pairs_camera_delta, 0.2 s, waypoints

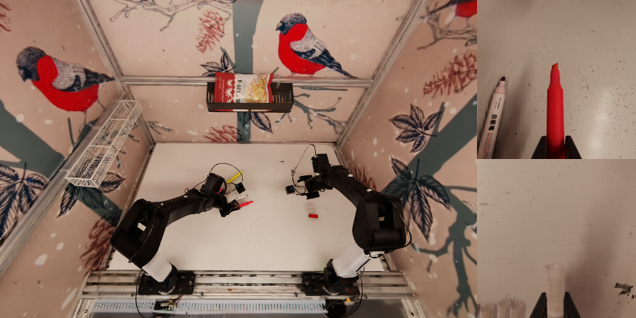R 277 155 899, -33 43 84, -22 -90 37, 14. L -6 211 859, 67 34 66, 36 63 -69, 14. Camera 874, 1 -64 -77

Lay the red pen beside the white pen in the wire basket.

R: position x=-40 y=-28 z=-15 rotation rx=+10.9 ry=-0.8 rz=+4.8 grip=-14 | L: position x=-7 y=-33 z=-24 rotation rx=-0.5 ry=+5.7 rz=+0.7 grip=-14
